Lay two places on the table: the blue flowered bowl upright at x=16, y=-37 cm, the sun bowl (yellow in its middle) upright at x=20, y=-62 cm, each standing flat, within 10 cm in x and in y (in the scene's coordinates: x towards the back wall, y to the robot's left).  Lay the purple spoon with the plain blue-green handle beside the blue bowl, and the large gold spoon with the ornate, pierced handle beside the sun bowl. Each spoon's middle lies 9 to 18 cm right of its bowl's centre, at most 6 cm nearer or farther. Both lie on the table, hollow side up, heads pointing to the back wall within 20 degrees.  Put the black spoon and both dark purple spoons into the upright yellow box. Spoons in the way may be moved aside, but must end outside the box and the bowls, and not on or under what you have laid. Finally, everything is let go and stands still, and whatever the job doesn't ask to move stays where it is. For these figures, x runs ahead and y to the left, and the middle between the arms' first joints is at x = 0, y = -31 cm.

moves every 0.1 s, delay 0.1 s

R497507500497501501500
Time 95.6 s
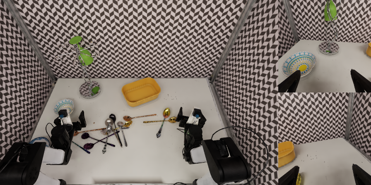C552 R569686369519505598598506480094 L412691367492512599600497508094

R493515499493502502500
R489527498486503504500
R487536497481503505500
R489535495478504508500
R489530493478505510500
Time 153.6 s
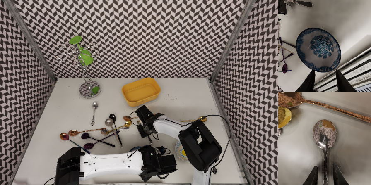C552 R509721354487595528589499545027 L497699303487595530566531431038

R503493496 L462495517502479492500
R503487494501500501500 L463496515502479491500
R504482492502500501500 L463496515502479491500
R499470491503500502500 L463497515502479491500
R494463489503500502500 L464498515502479491500
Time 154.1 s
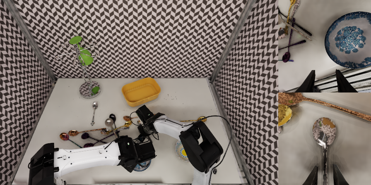C552 R510718353487595529589499545027 L481697309486595528582527449038

R481466488 L464499515502479491500
R468469489 L463500515502479491500
R461477490500500500500 L463500515503479492500
R462487490497501498500 L463500515503479492500
R465500490495502496500 L464501515503480493495
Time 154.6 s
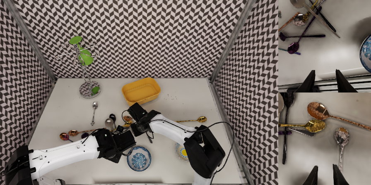C552 R496706350482594530587501548027 L464697315486595527594521473038

R467506488494503494500 L463501515502480493495
R469505488494503494500 L463501515502480493500
R469503490495503495500 L463501515502480493500
R474503492495503495500 L463501514503481494500
R479504493495503494500 L464502514503482494500
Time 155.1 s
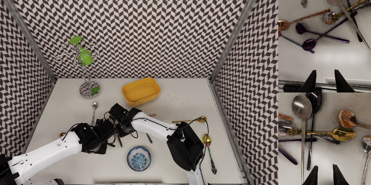C552 R478708347485596523587502548027 L445697322485596525599515504034

R484505493495502494500 L464503514502482494500
R488506492495501494500 L464503515502482495500
R492506492495501494500 L464504516502483495500
R493506493495501494500 L465506515502484495500
R494507493495501494500 L465508516502484495495
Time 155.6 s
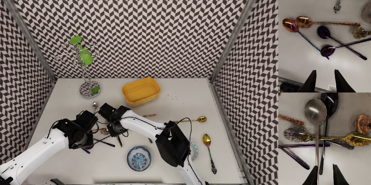C552 R471709347489598519588500548027 L428698327483596522594510532033

R495508492495500494500 L466510517502484495495
R495508492495500495500 L470513516502484495500
R495509493495500496500 L473517515500485496500
R496509493496500496500 L479520511499485496500
R498510493496500496500 L483522510498484495500
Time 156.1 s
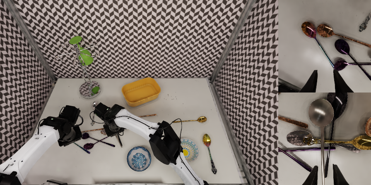C552 R468711347493599515588499548027 L415702332482597517584506554029

R500508492497500497500 L489520507499482495500
R501505493498500498500 L492519507500480495500
R501503494 L495518505500479495500
R501503494 L496517503500478495500
R501503494 L497516502500478495500
